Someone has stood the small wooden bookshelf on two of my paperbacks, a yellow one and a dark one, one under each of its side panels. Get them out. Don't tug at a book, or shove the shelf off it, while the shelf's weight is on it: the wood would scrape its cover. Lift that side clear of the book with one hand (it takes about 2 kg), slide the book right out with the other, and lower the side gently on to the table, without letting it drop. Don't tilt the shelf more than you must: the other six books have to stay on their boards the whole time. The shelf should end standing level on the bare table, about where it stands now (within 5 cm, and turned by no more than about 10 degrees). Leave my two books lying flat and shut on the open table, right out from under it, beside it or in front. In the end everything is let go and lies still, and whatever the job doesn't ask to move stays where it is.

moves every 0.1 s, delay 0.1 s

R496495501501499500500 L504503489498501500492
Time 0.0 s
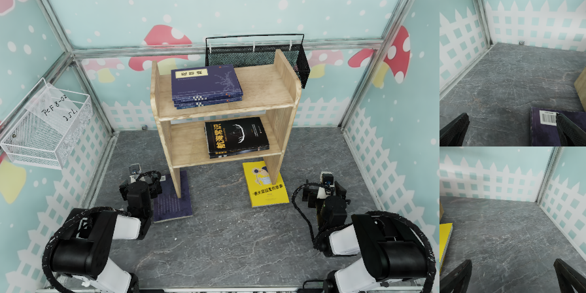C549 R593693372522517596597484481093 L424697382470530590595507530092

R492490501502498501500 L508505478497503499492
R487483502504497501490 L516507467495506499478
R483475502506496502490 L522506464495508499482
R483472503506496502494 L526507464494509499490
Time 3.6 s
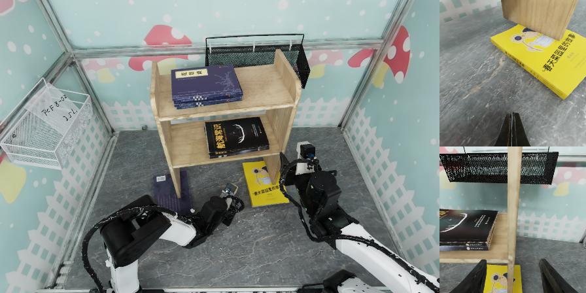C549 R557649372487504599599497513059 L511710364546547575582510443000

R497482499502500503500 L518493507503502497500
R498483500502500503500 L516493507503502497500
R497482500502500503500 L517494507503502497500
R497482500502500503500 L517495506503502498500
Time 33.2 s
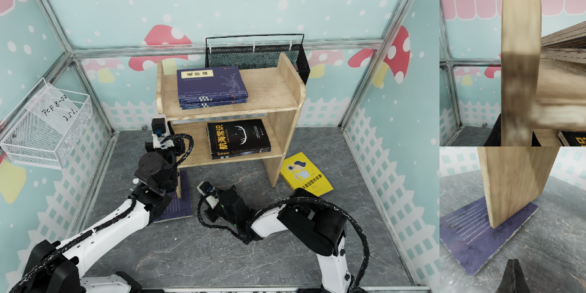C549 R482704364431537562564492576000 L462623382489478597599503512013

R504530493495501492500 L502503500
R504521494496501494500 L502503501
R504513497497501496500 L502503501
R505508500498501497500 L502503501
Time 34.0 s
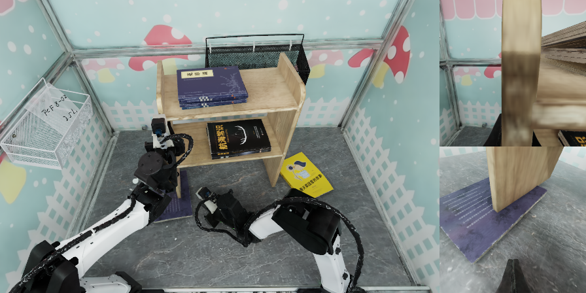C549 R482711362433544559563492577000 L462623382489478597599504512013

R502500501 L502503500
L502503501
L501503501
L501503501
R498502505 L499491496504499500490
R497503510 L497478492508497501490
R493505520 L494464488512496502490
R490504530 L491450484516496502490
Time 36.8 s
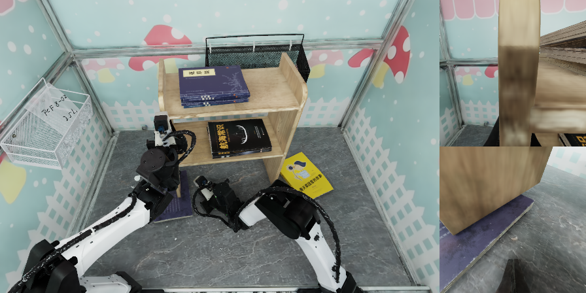C549 R477717379432538563565491575000 L463622382488480597599505514013

R507527491494498494500 L503485498507499499490
R507527491494498494500 L503485498507499499490
R507526492494499494500 L503485498507499499490
R507527492494499494500 L503485497507499499490
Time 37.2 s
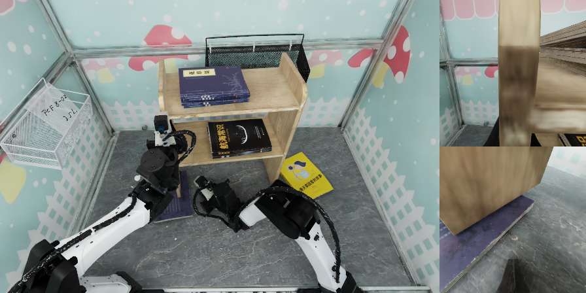C549 R477717379432537563565491576000 L463622382488480597599505514013

R507527492494499494500 L503485498507499499490
R507527492494499494500 L503485498507499499490
R507527492494499493500 L503485498507499499490
R507527492494499493500 L503485498507499499490
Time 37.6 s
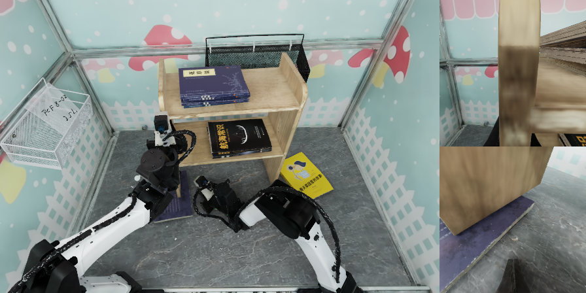C549 R477717379431537563565491576000 L463622382488480597599505514013

R495517488493497494500 L503485498507499499490
R483508483493495494500 L503485498507499499490
R478509477492495492500 L503485497507499499490
R474511470491495491500 L503485498507499499490
R475512465492496492500 L503485498507499499490
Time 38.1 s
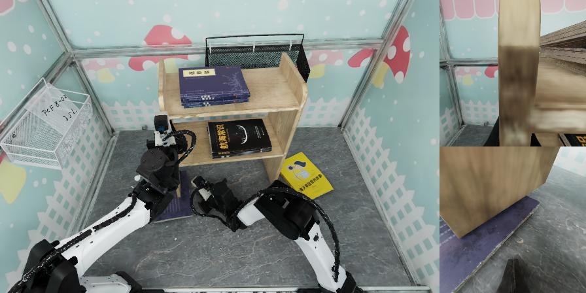C549 R474717378431539561563491577000 L463622382488480597599505514013

R479513463493497493500 L503485498507499499490
R482512464493498494500 L503485498507499499490
R481512462493498495500 L503485498507499499490
R476510462493497495500 L503485498507499499490
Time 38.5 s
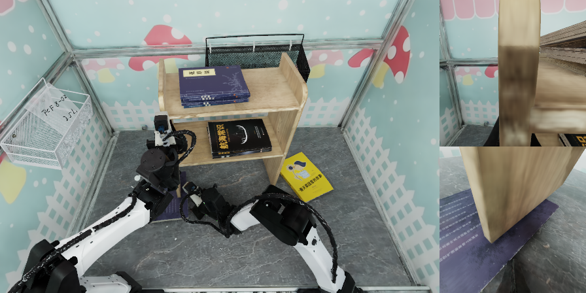C549 R468717372432541561563490577000 L463622382488480597599505514013

R472508465494497496500 L503485498507499499490
R469507474495498497500 L503485498507499499490
R468506484496499498500 L503485498507499499490
R469505493497500498500 L503485497507499499490
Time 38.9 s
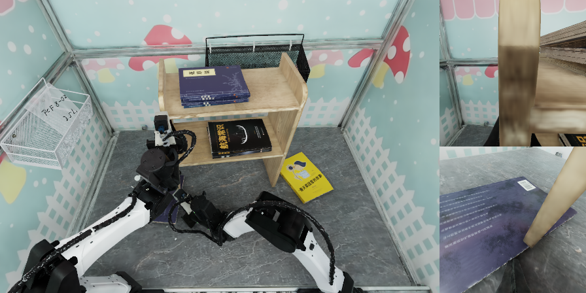C549 R460717364431543559561490578000 L463622382488480597599505514013

R470505498497501498500 L503485498507499499490
R471506500497501498500 L503485498507499499490
R470507500497501498500 L503485498507499499490
R475507498497501497500 L503485498507499499490
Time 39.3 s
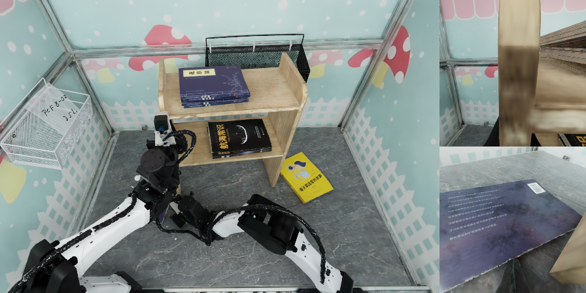C549 R450717365431542559561491578000 L463622382488480597599505514013

R480508497497501497500 L503485498507499499490
R486508495496501497500 L503485498507499499490
R489508495496500497500 L503485498507499499490
R496501493496500497500 L503485498507499499490
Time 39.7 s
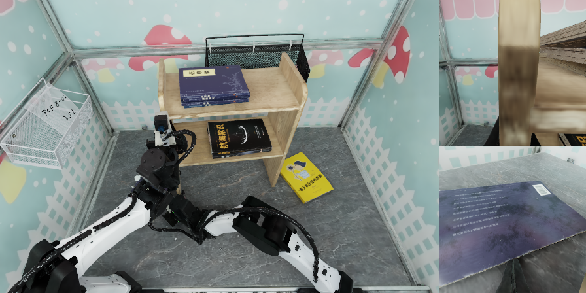C549 R444717366432542560562491578000 L463622382488480597599505514013

R501493493497500497500 L503485498507499499490
R508478492497500498500 L503485498507499499490
R514463491497500498500 L503485498507499499490
R513464492497500498500 L503485498507499499490
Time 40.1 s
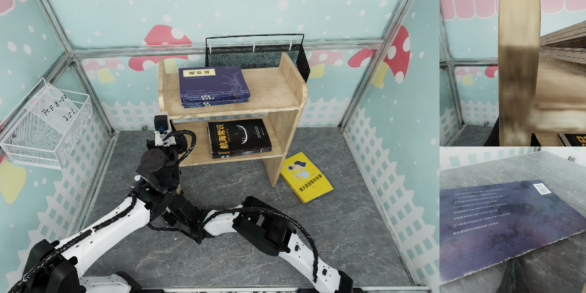C549 R445717366433545559562490578000 L463622382488480597599505514013

R505464495 L503485498507499499490
R497464499501500505500 L503485497507499499490
R495464500502500506500 L503485498507499499490
R495464501502500507500 L503485498507499499490
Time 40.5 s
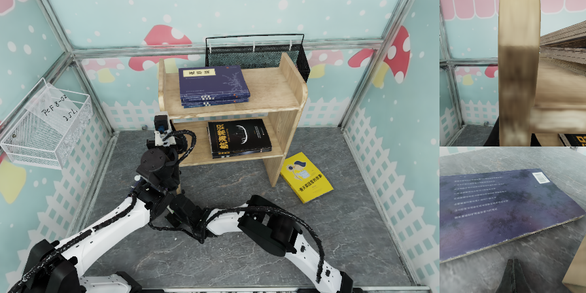C549 R448717364436551557561489578000 L463622382488480597599505514013

R495463501502500507500 L503485498507499499490
R495464501502500507500 L503485498507499499490
R494468501502500507500 L503485498507499499490
R495478502502500505500 L503485498507499499490
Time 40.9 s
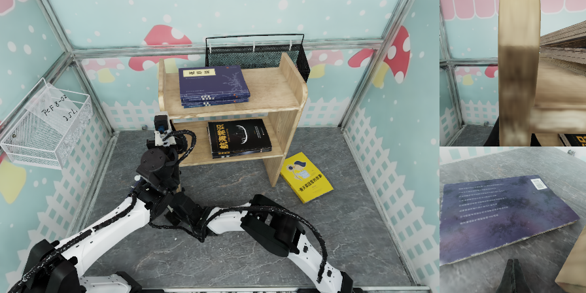C549 R448712364435549558562490578000 L463622382488480597599505514013

R497492501 L503485498507499499490
R498500501 L503485498507499499490
R498501501 L503485498507499499490
R498500501 L503485498507499499490
R498500501 L503485498507499499490
R498500501 L503485498507499499490
R498501501 L503485498507499499490
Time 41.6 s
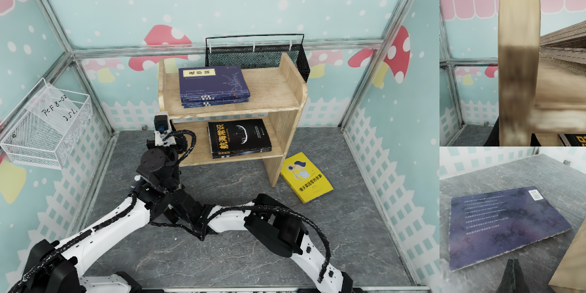C549 R447708364433547558562491578000 L463622382488480597599505514013

R498501500 L503485498507499499490
R499502500 L503485498507499499490
R499503500 L503485498507499499490
R499503500 L503485498507499499490
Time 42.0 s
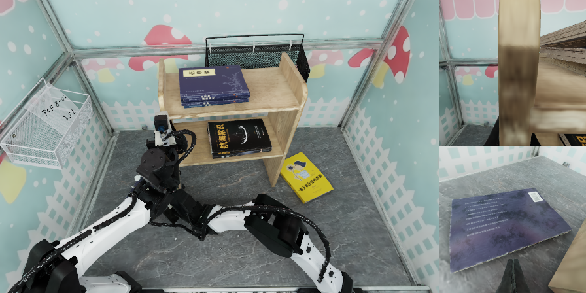C549 R447707364433546558562491578000 L463622382488480597599505514013

R499503500 L503485497507499499490
R499503500 L503485497507499499490
R499503500 L503485498507499499490
R500504500 L503485498507499499490
R500504500 L503485498507499499490
R500505500 L503485498507499499490
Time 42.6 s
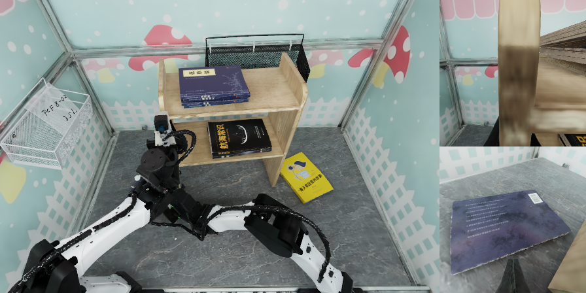C549 R447707364433545558562491578000 L463622382488480597599505514013

R500504500 L503485498507499499490
R501502500 L503485498507499499490
L503485498507499499490
L503485498507499499490
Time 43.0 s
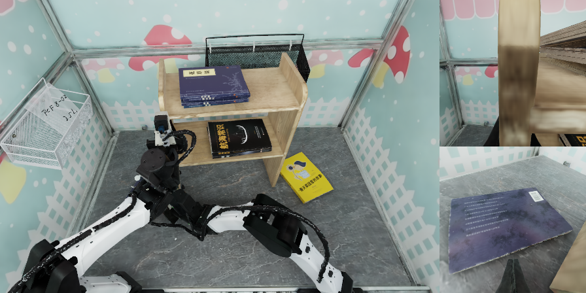C549 R447708364433546558562491578000 L463622382488480597599505514013

L503485498507499499490
R502506499500501499500 L503485498507499499490
R503512499499501498500 L503485498507499499490
R504524496499501497500 L503485498507499499490
R504536493499501496500 L503485498507499499490
R505543492499502495500 L503485498507499499490
R507546491498502495500 L503485497507499499490
R510542492498503494500 L503485497507499499490
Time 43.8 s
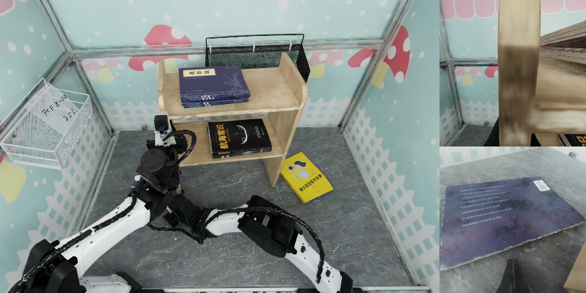C549 R446716363434548558561490578000 L463622382488480597599505514013

R514540493497503493500 L503485498507499499490
R509535493497501493500 L503485498507499499490
R502530494497500494500 L503485498507499499490
R496531496496500493500 L503485498507499499490
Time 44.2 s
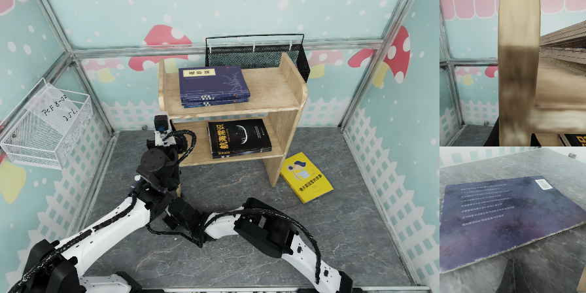C549 R445717363433544559563491577000 L463622382488480597599505514013

R490532498495500492500 L503485497507499499490
R488533499495500491500 L503485498507499499490
R488534499495500490500 L503485498507499499490
R489535499494500489500 L503485498507499499490
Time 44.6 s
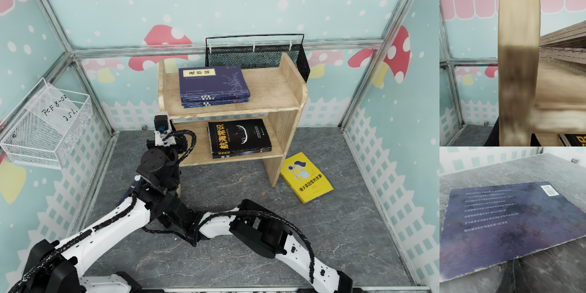C549 R438717365432542560563491577000 L463622382488480597599505514013

R489535499494500489500 L503485498507499499490
R494536497494500489500 L503485498507499499490
R498537496494500489500 L503485498507499499490
R503537495494500489500 L503485498507499499490
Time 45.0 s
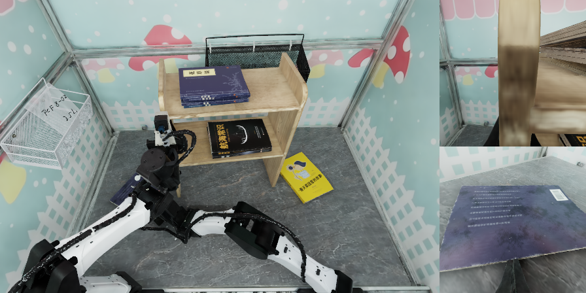C549 R431717368432542560563491577000 L463622382487480597599505514013

R504537495494500489500 L503485498507499499490
R510525493494500489500 L503485498507499499490
R515513491495500489500 L503485497507499499490
R519502490495500489500 L503485498507499499490
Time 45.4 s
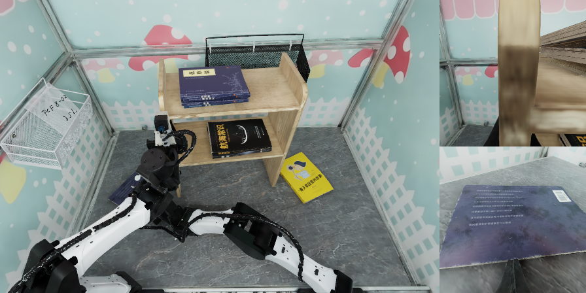C549 R429717368432542560563491577000 L463622382487480597599505514013

R521490489495500489500 L503485498507499499490
R522479489495500490500 L503485498507499499490
R519467490496500493500 L503485498507499499490
R514468492498500496500 L503485498507499499490
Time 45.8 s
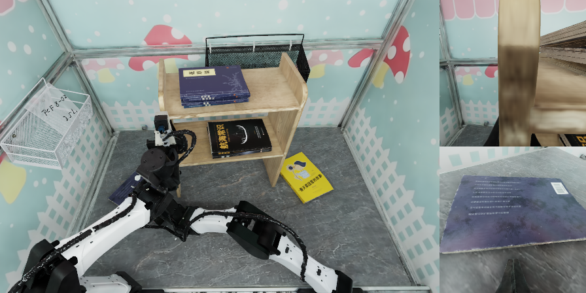C549 R434716367436549558562490578000 L463622382487480597599505514013

R509472495 L503485498507499499490
R507482495 L503485497507499499490
R507491495 L503485498507499499490
R507492495 L503485498507499499490
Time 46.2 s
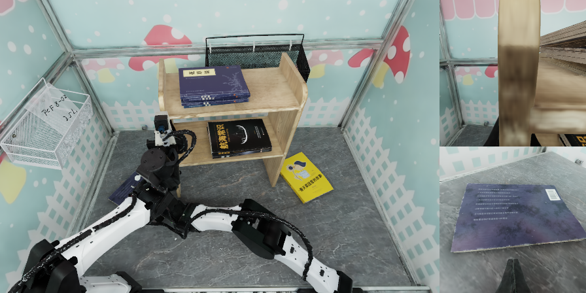C549 R435711366436550558562490578000 L463622382487480597599505514013

R506490496 L503485498507499499490
R504488497 L503485498507499499490
R501487498 L503485498507499499490
R500490499 L503485497507499499490
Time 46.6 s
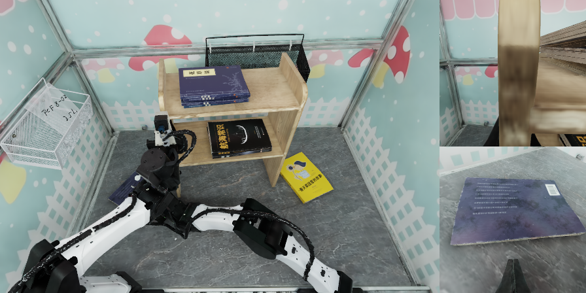C549 R436710365437552558562489578000 L463622382487480597599505514013

R500497499 L503485498507499499490
R500504499 L503485498507499499490
R500505499 L503485498507499499490
R500504499 L503485497507499499490
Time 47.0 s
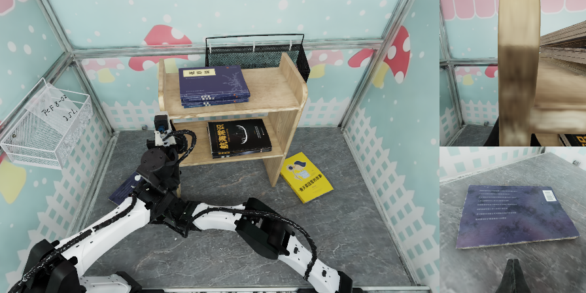C549 R436707365436551558562489578000 L463622382487480597599505514013

R500504500 L503485498507499499490
R500504500 L503485498507499499490
R500504500 L503485498507499499490
R500504500 L503485497507499499490
R500503500 L503485497507499499490
R500503500 L503485498507499499490
R500503500 L503485498507499499490
R500503500 L503485498507499499490
R500503500 L503485498507499499490
R500503500 L503485497507499499490
R500503500 L503485498507499499490
R500503501 L503485498507499499490
R507499496 L497477492511500497490
R514496492 L491469486516501495490
R526490485500500501514 L487469483517501493490
R529472482502500504507 L483468481519501492490
